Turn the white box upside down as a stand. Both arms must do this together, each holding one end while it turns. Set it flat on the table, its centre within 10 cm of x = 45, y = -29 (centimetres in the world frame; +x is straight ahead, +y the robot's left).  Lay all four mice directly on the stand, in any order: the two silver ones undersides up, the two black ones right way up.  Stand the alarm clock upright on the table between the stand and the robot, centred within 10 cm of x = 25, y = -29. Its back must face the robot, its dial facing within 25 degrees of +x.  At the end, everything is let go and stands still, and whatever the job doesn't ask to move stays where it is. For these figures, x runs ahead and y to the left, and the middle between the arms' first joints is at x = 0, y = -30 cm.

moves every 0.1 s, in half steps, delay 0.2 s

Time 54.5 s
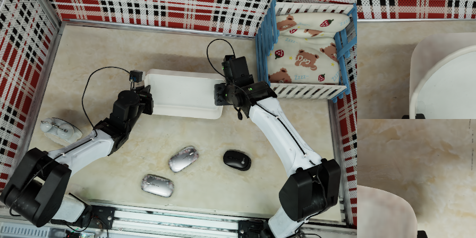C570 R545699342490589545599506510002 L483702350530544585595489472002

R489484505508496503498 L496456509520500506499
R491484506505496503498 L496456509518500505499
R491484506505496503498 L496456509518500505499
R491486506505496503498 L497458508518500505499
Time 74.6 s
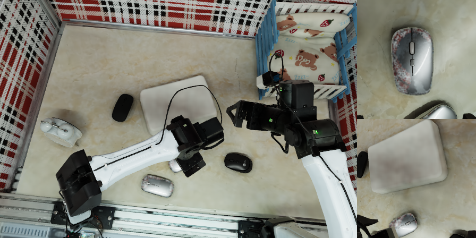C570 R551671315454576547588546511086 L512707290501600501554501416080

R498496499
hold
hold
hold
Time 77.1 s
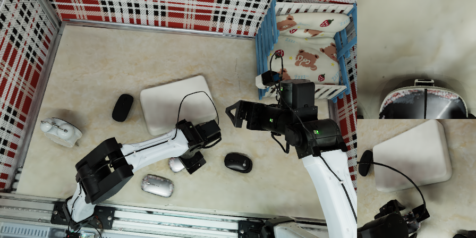C570 R551670314453575546587548512086 L515731295500600498559499419063

L500498500502500501460
L502498501502500501460
L502498501500500500460
hold
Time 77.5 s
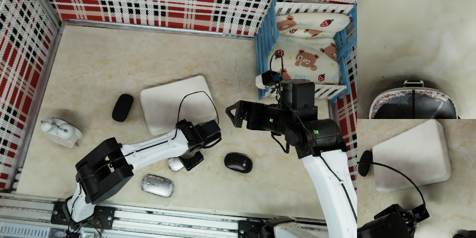C570 R551670314453575546587547512086 L515731295500600498559499419055

L500498500
L495492497498502503490
L490486493497502505490
L511458502500510490490
L533434513503520475490
L559392541518538439490
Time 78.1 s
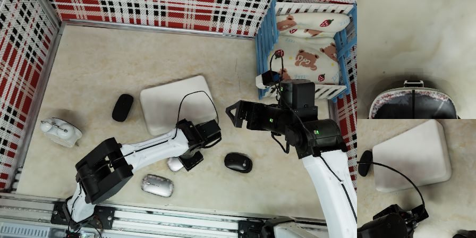C570 R551670314453575546587547512086 L514730295499600497559499419055

L576352567534554409490
L567332583553564391490
L558330589568570387490
L550344583584574395490
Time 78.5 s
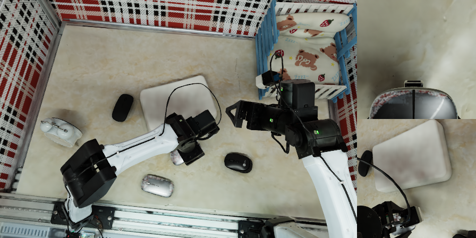C570 R551670314453575546587547512086 L519715302529596504543491410055

L549348577599574403490
R497500498499498502500 L546344571612570412490
R493500495499496502500 L542334566622566414490
R476494493491486516500 L537328559632560421490
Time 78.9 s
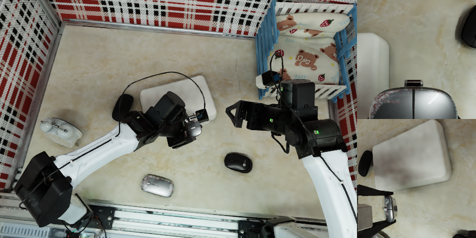C570 R551670314453575546587547512086 L520701314568571519517510402055

R460490492485476529500 L530326552640554427490
R444476517472466551500 L523330540645546434490
R437476542461458568500 L518340534647540441490
R435472569455458583500 L513362531645532452490
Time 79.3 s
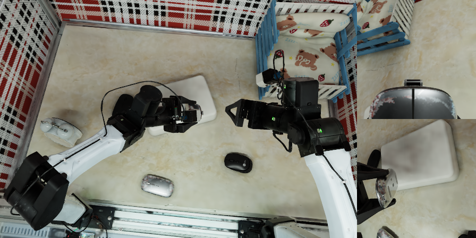C570 R548666315443571542582556516086 L523685325590533528505556417055

R435466574454458592500 L506380526645526459490
R437462578459462595500 L503392524636518465490
R442458581463468593500 L503392527629514468490
R455476561469476573500 L502402521606508473490
